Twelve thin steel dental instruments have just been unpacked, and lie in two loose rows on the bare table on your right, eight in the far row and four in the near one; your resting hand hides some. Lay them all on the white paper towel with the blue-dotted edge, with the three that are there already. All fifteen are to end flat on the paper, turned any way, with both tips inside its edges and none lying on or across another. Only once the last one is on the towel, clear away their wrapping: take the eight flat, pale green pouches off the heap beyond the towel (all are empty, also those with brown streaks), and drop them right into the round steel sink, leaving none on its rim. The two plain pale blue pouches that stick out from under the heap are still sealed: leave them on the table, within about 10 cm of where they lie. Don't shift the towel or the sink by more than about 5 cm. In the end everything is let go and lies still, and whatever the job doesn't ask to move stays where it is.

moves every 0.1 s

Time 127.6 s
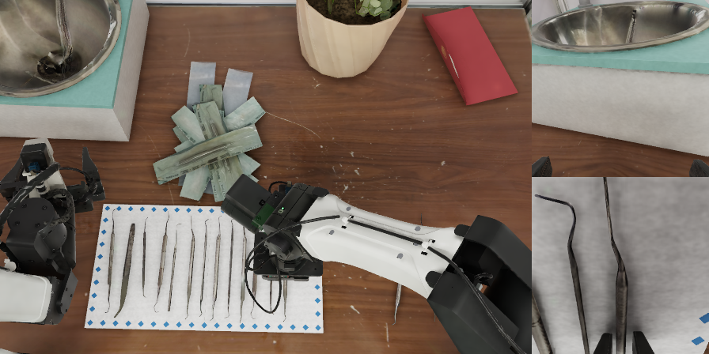C567 R507712300500600497600500496016 L414690342478520595597507521093

R510465501500501501500
R519460500
R533467498501503501505
R542477498500505500505
R549489496499505498506
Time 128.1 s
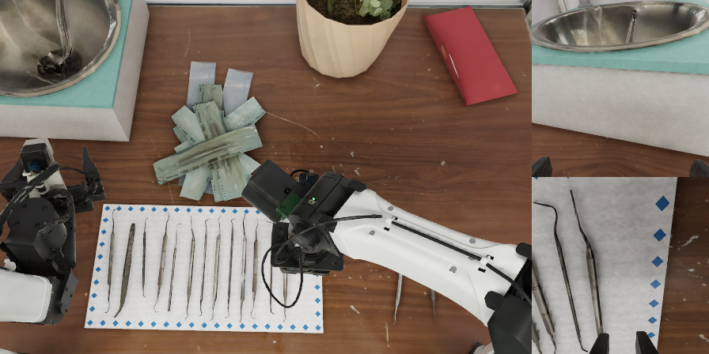C567 R515702300498600499600502491021 L414690342478520595597507521093

R550495495498504498500
R547495496499503499505
R546494497500502500500
R544493498500502501505
R544494497500502501500
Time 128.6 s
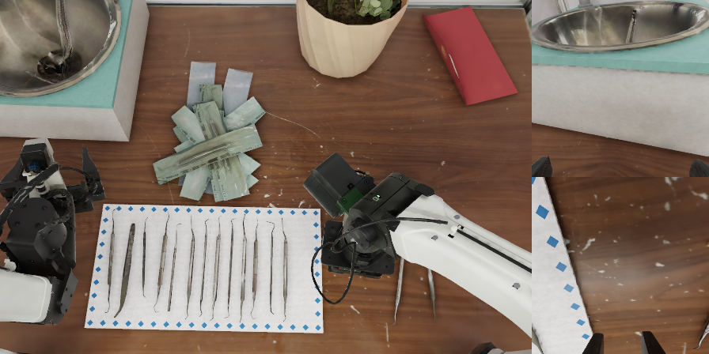C567 R533702300499600499598501482028 L414690342478520595597507521093

R544495497500501500505
R544496495499501500500
R543498495499501500506
R541500494499501500500
R528500494
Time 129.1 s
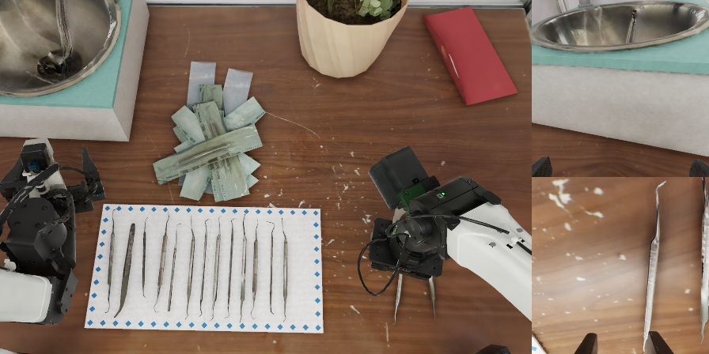C567 R550702300499600499597501475035 L414690342478520595597507521093

R519508495
R512513496500496501500
R511517498
R506510502502498502500
R502508505503498502500
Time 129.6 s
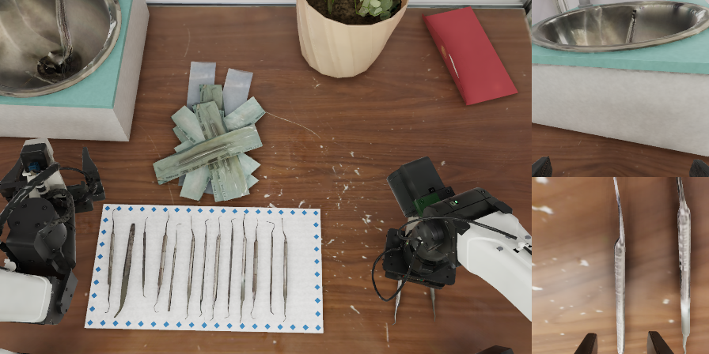C567 R555708297500600497597499476035 L414690342478520595597507521093

R500508505502498502500
R500510503
R500510502
R500509502
R500509503
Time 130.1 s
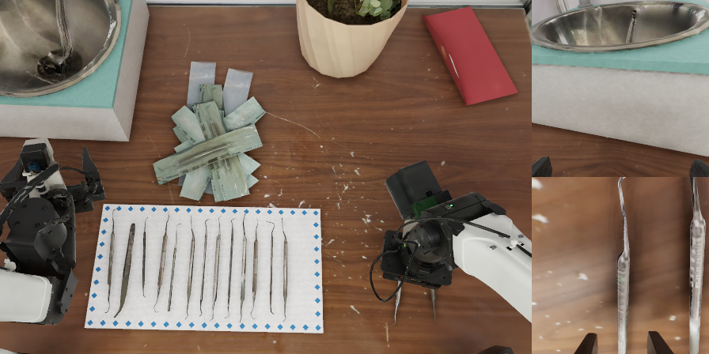C567 R555711298500600497597500477035 L414690342478520595597507521093

R500509502
R500507502
R500503502
R500501502
hold
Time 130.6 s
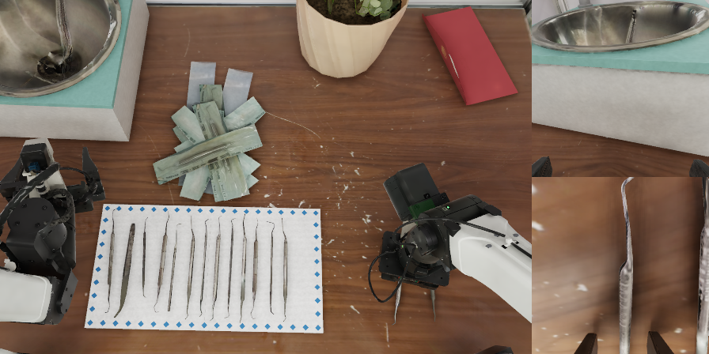C567 R555713298499600498597500477035 L414690342478520595597507521093

hold
hold
hold
hold
hold
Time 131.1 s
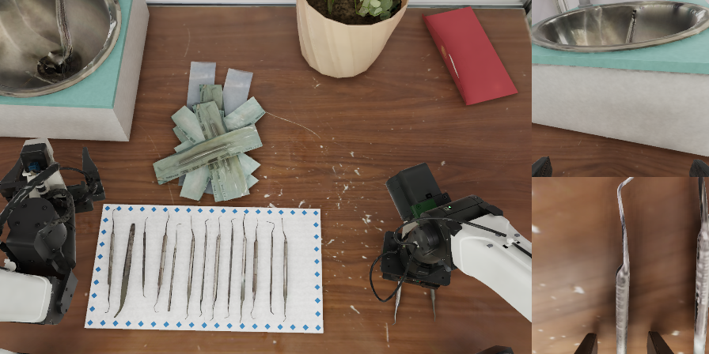C567 R555713298499600498597500477035 L414690342478520595597507521093

hold
hold
R500499500501501500465
R500499500501501500465
R500499500501501500485
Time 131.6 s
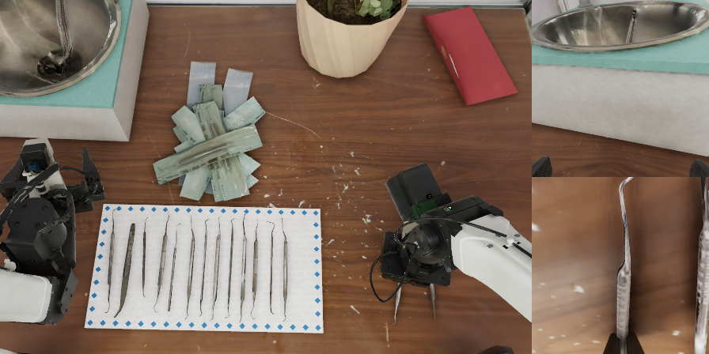C567 R555713298499600498597500478006 L414690342478520595597507521093

R500499501501500500495
R500499501500500500495
R500499501500500500495
R498486501
R496474501
R484467502500499500495
R474467502500498500495
